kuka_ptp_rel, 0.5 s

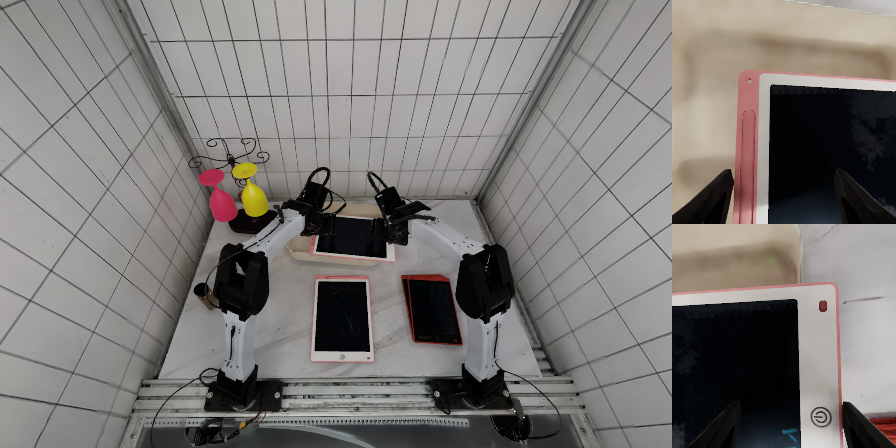R joints 25 117 99 -49 7 34, 448 -113 129, 41 6 -91, -14 -98 -13, 71. L joints -23 119 101 -42 -2 -21, 481 102 135, 47 -19 -86, -9 -98 16, 71. Camera -119 51 892, 63 0 -77, -1 -100 -1

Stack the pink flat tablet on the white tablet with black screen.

R: PTP_REL {A1 -0.63, A2 -2.90, A3 -9.75, A4 6.93, A5 -0.34, A6 -0.42}
R: GRIP(70.5)
L: PTP_REL {A1 -2.59, A2 -1.30, A3 -7.99, A4 7.93, A5 -0.55, A6 -1.77}
L: GRIP(70.3)
